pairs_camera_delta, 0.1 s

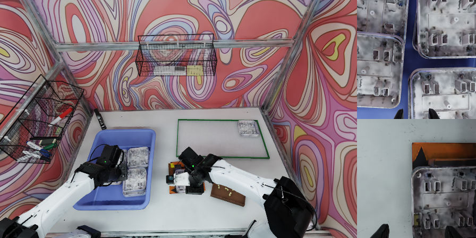R 46 288 792, -23 56 79, -4 -82 57, 52. L -256 244 823, 5 28 96, 99 -14 -1, 24. Camera 873, -3 -66 -75

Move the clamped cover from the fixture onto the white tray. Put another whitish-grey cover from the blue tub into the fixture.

R: position x=-7 y=-9 z=+2 rotation rx=+1.4 ry=-2.8 rz=+0.2 grip=+1 | L: position x=+0 y=+0 z=+0 grip=-1
